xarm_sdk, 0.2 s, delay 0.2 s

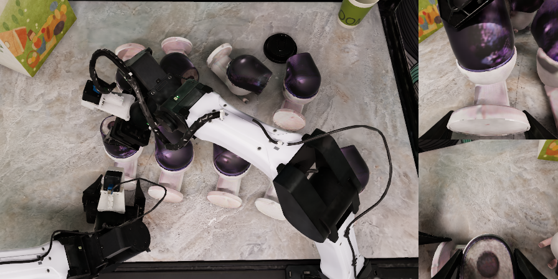R 303 154 124, 4 71 -70, 98 -15 -10, 61. L 207 153 43, 91 -2 -42, -9 -99 -14, 78. Camera -1 -21 828, 37 -3 -93, -1 -100 2
right.set_servo_cartesian([303.3, 153.8, 123.8, -171.5, -45.0, 75.2])
right.set_gripper_position(553)
left.set_servo_cartesian([207.3, 152.5, 43.3, -161.2, -63.7, -22.0])
left.set_gripper_position(704)

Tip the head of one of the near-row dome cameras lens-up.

right.set_servo_cartesian([298.9, 142.9, 122.9, -171.7, -54.7, 76.4])
right.set_gripper_position(435)
left.set_servo_cartesian([208.0, 154.7, 43.2, -161.4, -64.0, -21.6])
left.set_gripper_position(548)
